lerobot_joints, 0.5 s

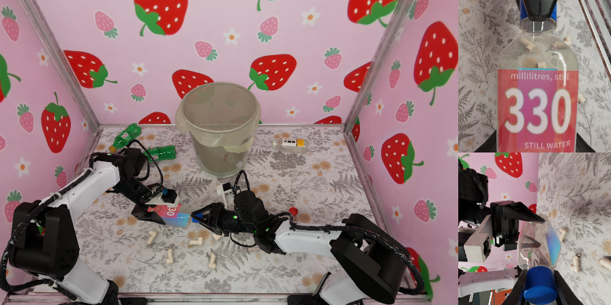R joints 50 84 34 32 -23 76, 213 52 155, 26 92 -29, 3 -31 -95, 30. L joints -11 93 69 -70 36 95, 242 158 128, -17 -57 -81, -96 27 1, 55. Camera -146 -43 875, 64 0 -76, -1 -100 -1
{"right_j1.pos": 50.0, "right_j2.pos": 84.3, "right_j3.pos": 33.7, "right_j4.pos": 31.8, "right_j5.pos": -23.1, "right_j6.pos": 76.0, "right_grip.pos": 32, "left_j1.pos": -11.0, "left_j2.pos": 92.7, "left_j3.pos": 68.8, "left_j4.pos": -69.9, "left_j5.pos": 35.5, "left_j6.pos": 95.3, "left_grip.pos": 58}

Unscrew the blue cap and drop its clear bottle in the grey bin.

{"right_j1.pos": 50.5, "right_j2.pos": 82.9, "right_j3.pos": 32.8, "right_j4.pos": 31.6, "right_j5.pos": -22.0, "right_j6.pos": 4.3, "right_grip.pos": 18, "left_j1.pos": -10.9, "left_j2.pos": 92.5, "left_j3.pos": 68.4, "left_j4.pos": -69.5, "left_j5.pos": 34.9, "left_j6.pos": 94.8, "left_grip.pos": 47}
